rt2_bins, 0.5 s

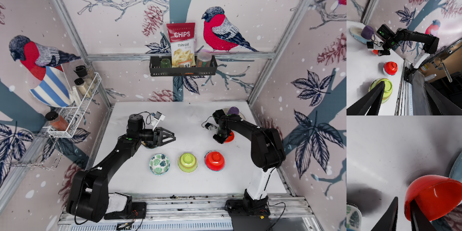R 368 -240 51, 12 -12 -99, 70 -70 17, 20. L 264 66 271, -1 -99 -12, -71 -7 70, 74. Camera -120 65 881, 65 -1 -76, -2 -100 -1

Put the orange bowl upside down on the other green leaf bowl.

0 129 128 128 128 127 128 222 128 128 128 128 128 128 40
